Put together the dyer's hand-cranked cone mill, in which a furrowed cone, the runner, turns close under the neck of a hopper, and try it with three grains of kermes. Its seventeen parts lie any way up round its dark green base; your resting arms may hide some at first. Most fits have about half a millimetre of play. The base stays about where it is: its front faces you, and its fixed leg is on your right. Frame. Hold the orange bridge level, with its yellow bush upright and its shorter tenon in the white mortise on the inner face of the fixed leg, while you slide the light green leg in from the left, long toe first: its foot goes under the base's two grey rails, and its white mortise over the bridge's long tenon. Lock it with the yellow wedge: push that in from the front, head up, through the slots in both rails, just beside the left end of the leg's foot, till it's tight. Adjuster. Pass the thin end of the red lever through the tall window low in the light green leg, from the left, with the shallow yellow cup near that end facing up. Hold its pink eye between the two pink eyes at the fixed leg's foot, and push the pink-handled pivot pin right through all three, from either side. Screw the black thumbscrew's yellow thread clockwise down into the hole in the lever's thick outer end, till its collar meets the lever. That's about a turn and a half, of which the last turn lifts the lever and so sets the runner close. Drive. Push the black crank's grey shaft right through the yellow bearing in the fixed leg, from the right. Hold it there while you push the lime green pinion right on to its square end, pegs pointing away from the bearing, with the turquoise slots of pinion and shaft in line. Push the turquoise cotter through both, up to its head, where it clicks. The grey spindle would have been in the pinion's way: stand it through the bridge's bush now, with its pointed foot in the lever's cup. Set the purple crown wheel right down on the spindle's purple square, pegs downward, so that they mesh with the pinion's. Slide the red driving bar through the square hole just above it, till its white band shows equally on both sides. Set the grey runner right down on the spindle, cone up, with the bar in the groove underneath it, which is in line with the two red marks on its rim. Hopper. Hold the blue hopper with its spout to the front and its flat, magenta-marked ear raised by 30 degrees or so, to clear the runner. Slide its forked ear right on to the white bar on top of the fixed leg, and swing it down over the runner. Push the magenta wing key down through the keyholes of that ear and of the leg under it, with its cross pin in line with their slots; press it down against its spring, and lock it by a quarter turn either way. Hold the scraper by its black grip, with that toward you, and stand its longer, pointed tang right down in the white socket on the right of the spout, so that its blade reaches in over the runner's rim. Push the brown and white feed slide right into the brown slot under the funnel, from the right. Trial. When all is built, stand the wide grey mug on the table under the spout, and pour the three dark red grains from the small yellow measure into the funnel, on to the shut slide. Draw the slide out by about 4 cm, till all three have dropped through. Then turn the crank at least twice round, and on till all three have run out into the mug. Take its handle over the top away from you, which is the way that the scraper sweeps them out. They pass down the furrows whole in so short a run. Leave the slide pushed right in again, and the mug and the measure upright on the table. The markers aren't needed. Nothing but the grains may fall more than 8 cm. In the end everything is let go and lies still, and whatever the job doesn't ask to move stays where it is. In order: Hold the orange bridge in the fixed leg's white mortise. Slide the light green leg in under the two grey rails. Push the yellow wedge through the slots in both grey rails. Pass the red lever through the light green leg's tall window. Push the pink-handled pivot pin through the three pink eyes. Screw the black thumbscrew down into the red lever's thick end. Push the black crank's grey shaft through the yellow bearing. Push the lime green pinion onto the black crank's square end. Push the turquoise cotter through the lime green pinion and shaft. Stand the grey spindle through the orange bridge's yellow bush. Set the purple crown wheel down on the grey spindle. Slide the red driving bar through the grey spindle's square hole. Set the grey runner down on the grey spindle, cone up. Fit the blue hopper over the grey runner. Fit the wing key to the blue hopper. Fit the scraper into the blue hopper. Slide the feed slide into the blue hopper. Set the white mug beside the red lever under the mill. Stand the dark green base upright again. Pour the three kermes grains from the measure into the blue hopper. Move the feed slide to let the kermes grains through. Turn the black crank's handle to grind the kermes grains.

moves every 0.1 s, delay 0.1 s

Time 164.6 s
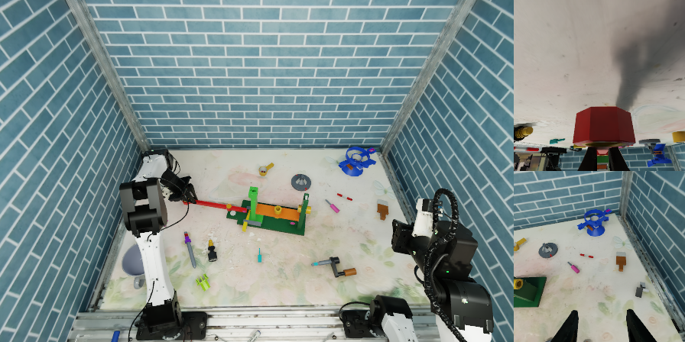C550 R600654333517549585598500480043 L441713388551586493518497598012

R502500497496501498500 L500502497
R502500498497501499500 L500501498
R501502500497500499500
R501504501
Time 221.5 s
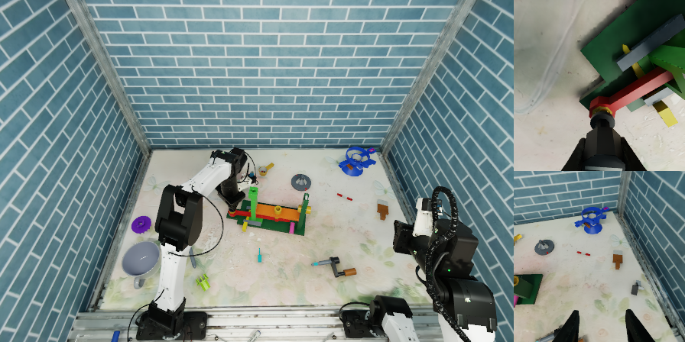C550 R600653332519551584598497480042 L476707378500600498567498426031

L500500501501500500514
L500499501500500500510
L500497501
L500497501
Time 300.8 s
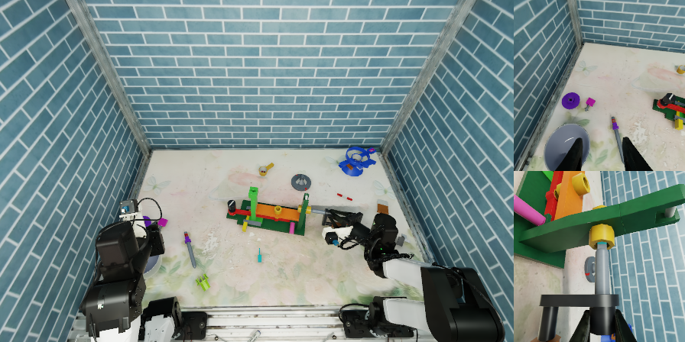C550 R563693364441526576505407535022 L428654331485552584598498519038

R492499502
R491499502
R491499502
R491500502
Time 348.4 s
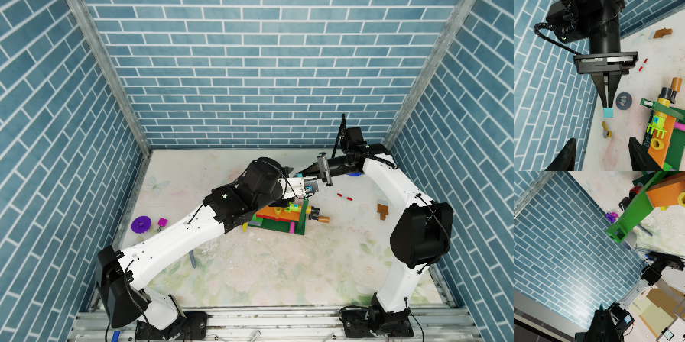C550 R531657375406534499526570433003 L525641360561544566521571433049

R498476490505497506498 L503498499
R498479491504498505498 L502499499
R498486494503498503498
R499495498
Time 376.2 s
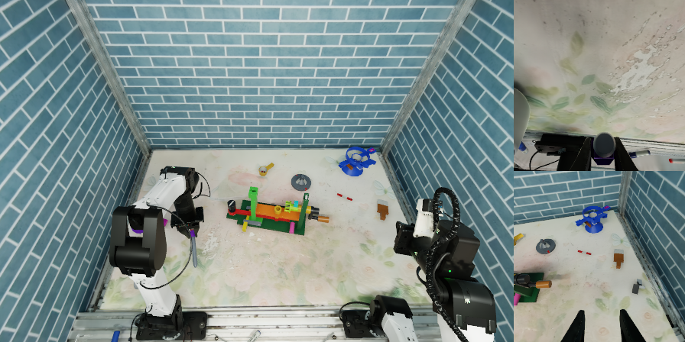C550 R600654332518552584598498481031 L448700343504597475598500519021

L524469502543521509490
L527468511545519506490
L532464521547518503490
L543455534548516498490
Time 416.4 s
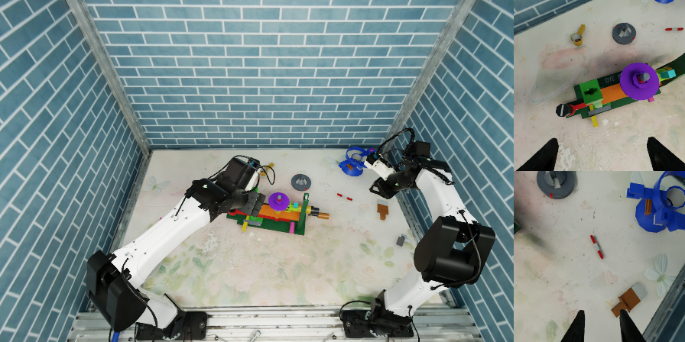C550 R605686386479588543577488563032 L491665360529579555589499455083

R497564525498468508500 L423481472506486497500
R496560519499472509500 L425481468506486497500
R493542508499478508500 L425488461506484498500
R491527501499483507500 L427492458506483499500
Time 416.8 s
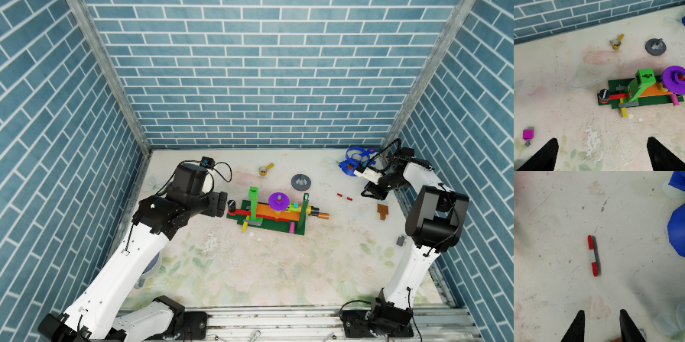C550 R606708396465588530557495582032 L464655355520570568597498474083

R491510495499489506500 L430502454506480500500
R492502494499493505500 L433507453507478500500
R492501492498496505500 L444513453508479501500
R493501492497498505500 L452514455508480502500
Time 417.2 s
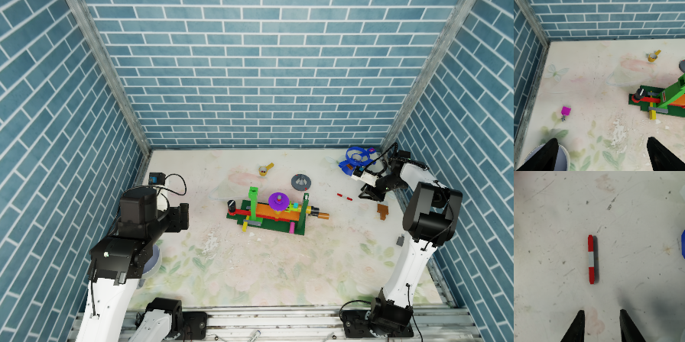C550 R606713397461588528548493588032 L439651341500560580600497502083

R492502491496498506500 L471513467506487502500
R492502490496499506500 L483513478503492502500
R493502490495499505500 L496512490
R495503492496500504500 L502511495
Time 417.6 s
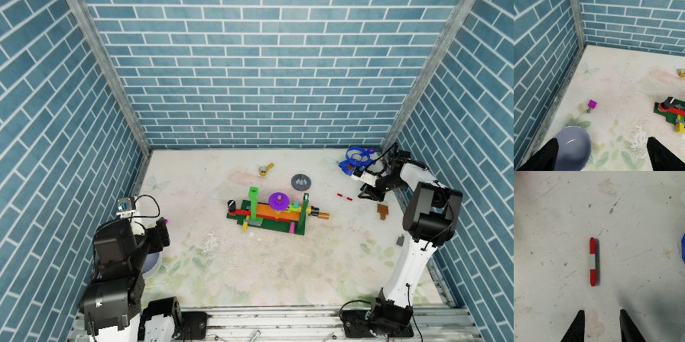C550 R605712397459587528547493588032 L427651331483551584598498521083

R497503493496500503500 L503509498498502500500
R499503496 L504509499498503500500
R500502498 L502509499
L502509499
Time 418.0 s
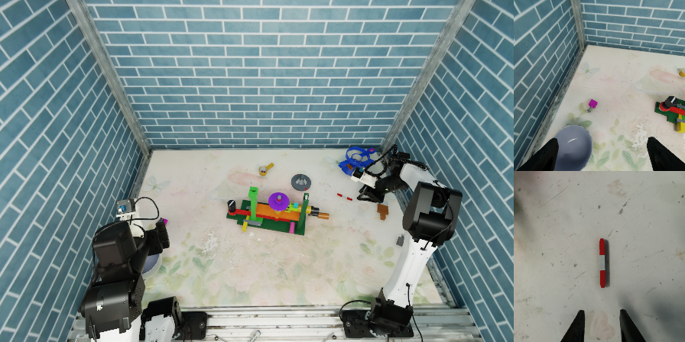C550 R603713395456586525547498588032 L427652330483551584598498521083

R501499502 L503507499
R501499502 L502504499
hold
hold
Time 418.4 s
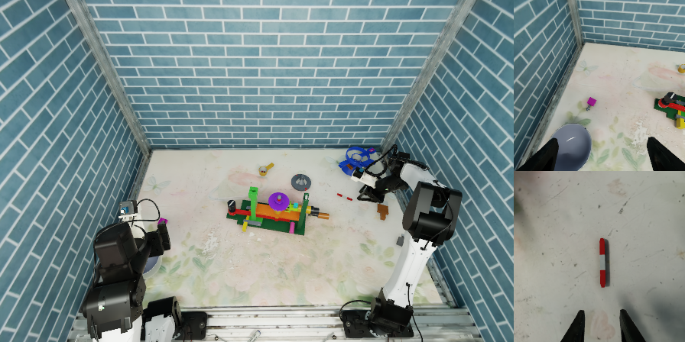C550 R603713395456586525547498588032 L428654330485552584598499519083

hold
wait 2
R498502501
R496505502
R493512505
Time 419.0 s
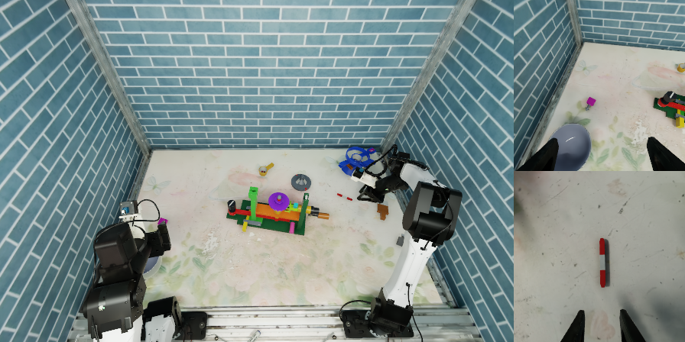C550 R603713395456586525547498588032 L428654330485553584598499518083

R489519506
R487525506499500500500
R483528505
R484525504
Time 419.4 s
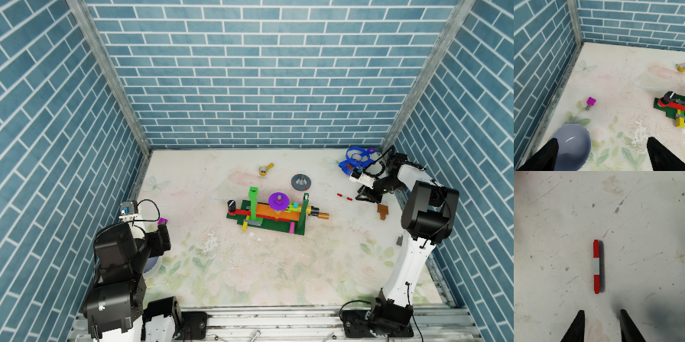C550 R603717397456586526546497588032 L428654330485553584598499519083

R487521502
R491515501
R493511500
R493509499
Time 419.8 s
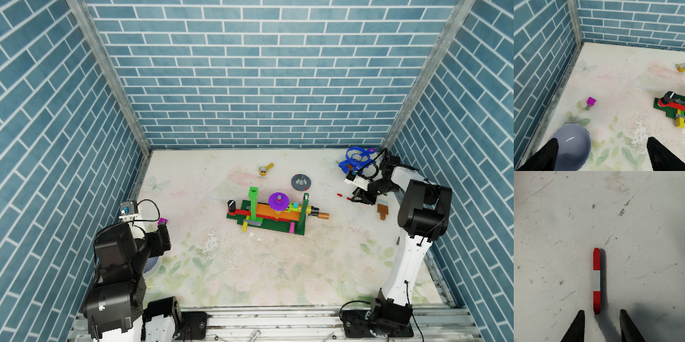C550 R600721399456586526546497589032 L428654330485553584598499519083

R493509497
R493508496
R493508495497500500500
R494508495497500500500
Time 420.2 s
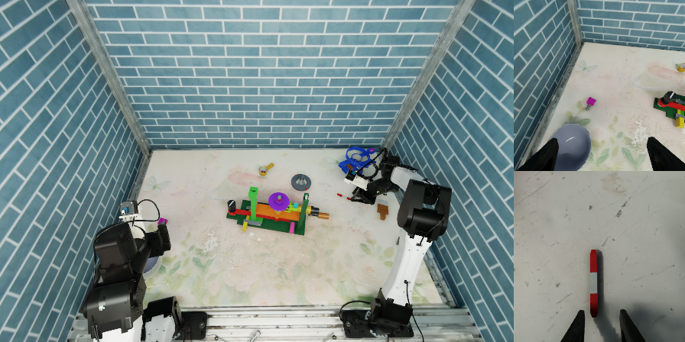C550 R600722400456586527546496589032 L428654330485553584598499519083

R494508495497500500500
R495507496
R497505497
R500502499
hold
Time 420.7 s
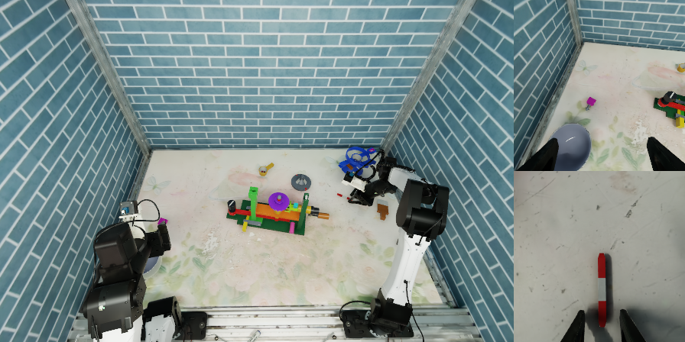C550 R598723398455586524546499589032 L428654330485553584598499519083

hold
hold
R502500500500500499468
R501500500500500499468
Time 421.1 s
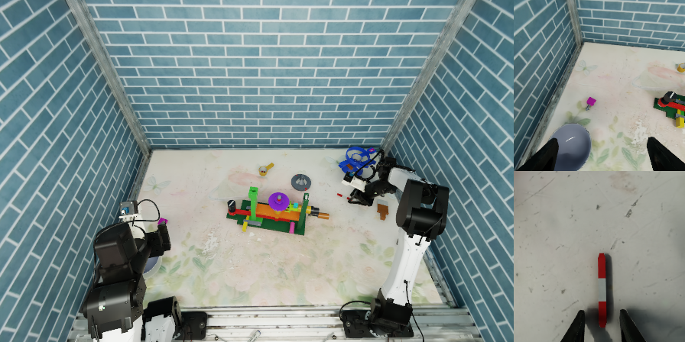C550 R598724398456586524546499589022 L428654330485553584598499519083

R501500500500500499487
R501500500500500499495
R501500500500500499495
R501500500500500499495
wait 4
R501492500
R501484501
R499473501500501499495
R496462501500502499495
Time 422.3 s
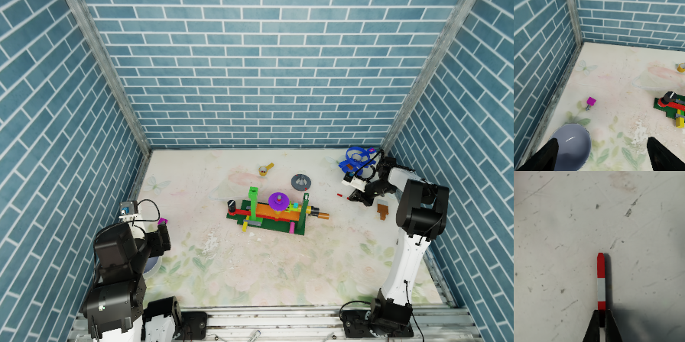C550 R598723398456587524546499589006 L428654330485553584598499519082

R483449499497506499495
R470438498494510498495
R453430493491518496495
R443430486487525495495
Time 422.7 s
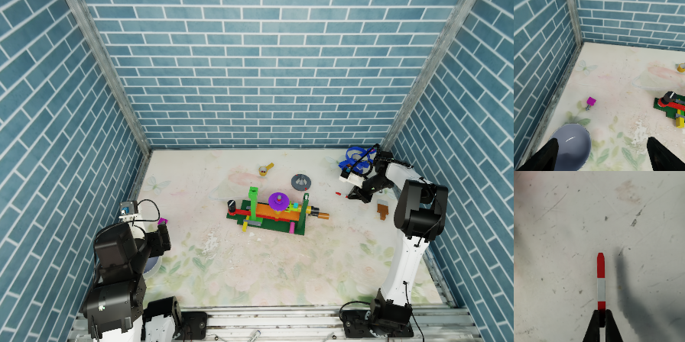C550 R593716397461590519551504586006 L428654330485553584598499519082

R441434475485531493495
R445438470486536492495
R455444468489537492495
R463446468492537492495
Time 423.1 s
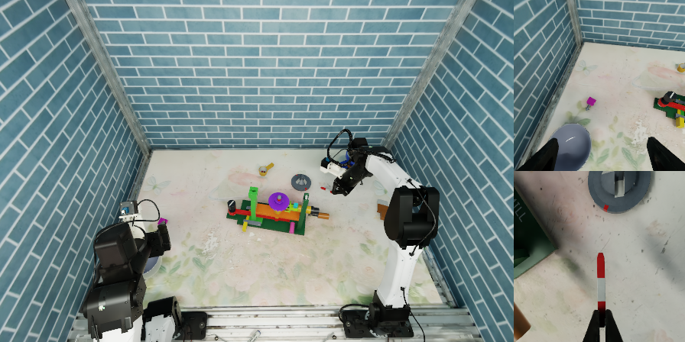C550 R572700390474596513569509572006 L428654330485553584598499519082

R474451472496534493495
R480454475499530494495
R485459478501526496495
R487461481503523497495
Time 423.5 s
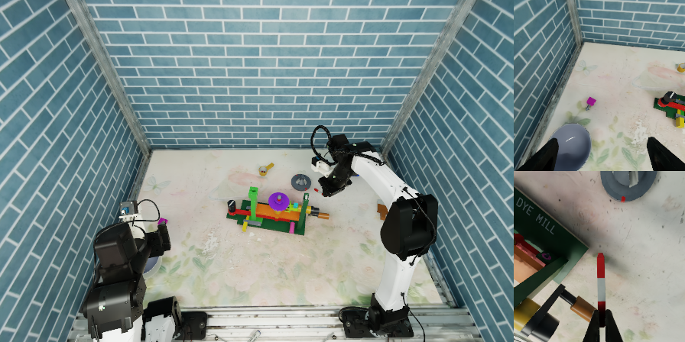C550 R562691380487599511587506549006 L428654330485553584598499519082

R489463484504521498495
R489463485505519499495
R490464486506517499495
R491465486507516500495
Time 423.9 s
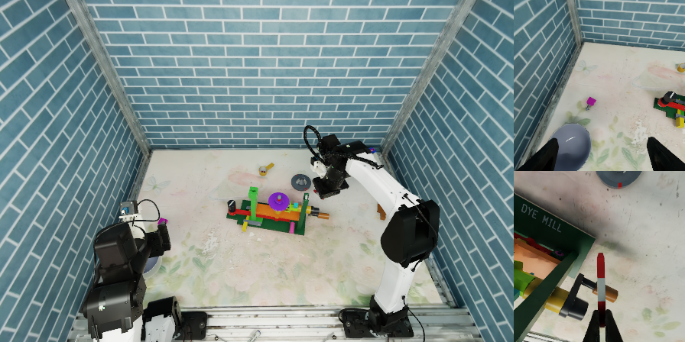C550 R558685374495599512594501533006 L428654330485553584598499519082

R492466486507514500495
R493467487507513501495
R495468488507513501495
R495469489507512501495
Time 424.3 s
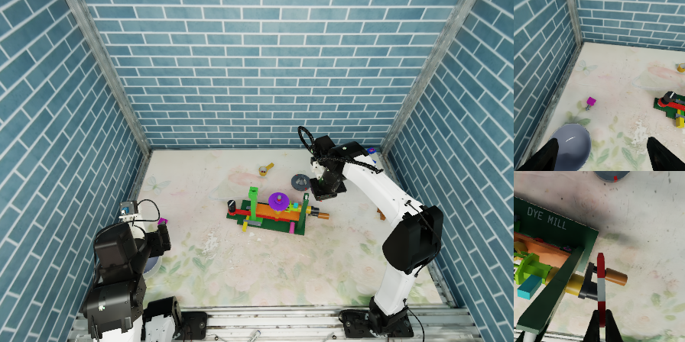C550 R555681370499599514597497523006 L428654330485553584598499519082

R494468489508512502495
R494468488508512502495
R495468488508512502495
R496468488509512502495
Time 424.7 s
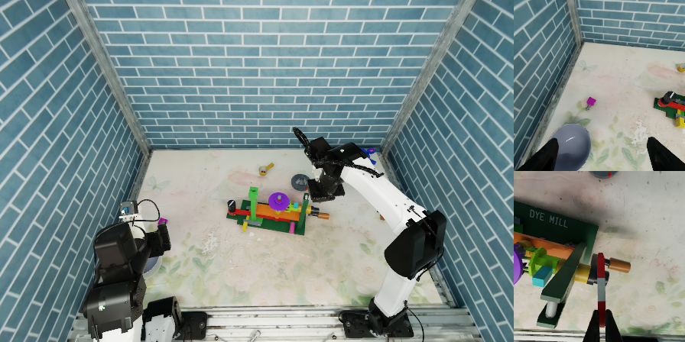C550 R553677366503599516599495513006 L428654330485553584598499519082

R496469488509512502495
R497469487509512503495
R497469487509512503495
R498468487509512503495
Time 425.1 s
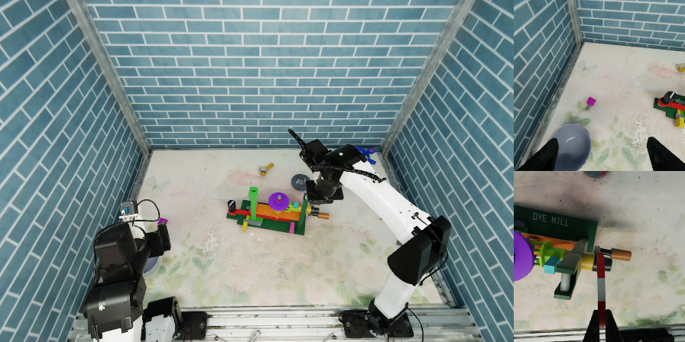C550 R550673361507598520600492502006 L428654330485553584598499519082

R497465483511515503495
R497463479512517504495
R494462475515521505495
R491462475517524505495
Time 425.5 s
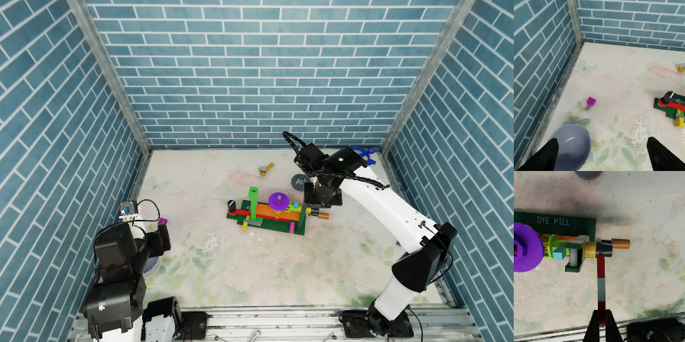C550 R548667354510596525599492491006 L428654330485553584598499519082

R478474484517523505495
R466486495517521505495
R453506505515517503495
R443522513513513500495
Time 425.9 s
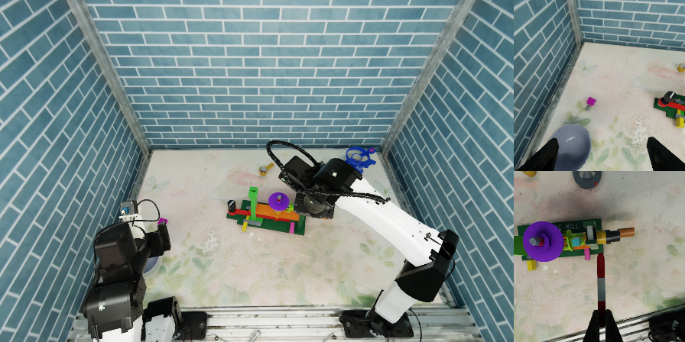C550 R539662347513592536597497475006 L428654330485553584598499519082

R439533515512509500495
R439535515512506501495
R453525514512505503495
R464517515511504504495
